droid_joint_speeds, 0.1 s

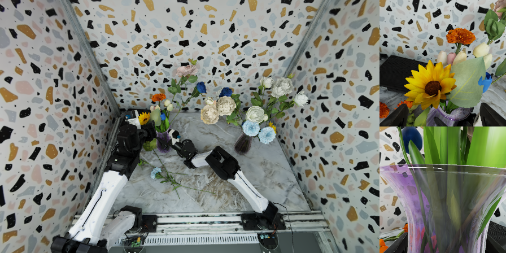R joints 48 153 96 77 -7 2, 431 202 149, 53 78 33, 82 -57 1, 75. L joints -13 56 55 -14 -9 -17, 347 253 332, 97 -6 -25, 0 -97 24, 75. Camera -130 61 881, 64 -2 -76, -2 -100 1

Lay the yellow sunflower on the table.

[0.00, 0.00, 0.00, 0.00, 0.00, 0.00, 0.26, -0.57, 0.26, 0.15, -0.10, -1.10, -0.64, 0.20]
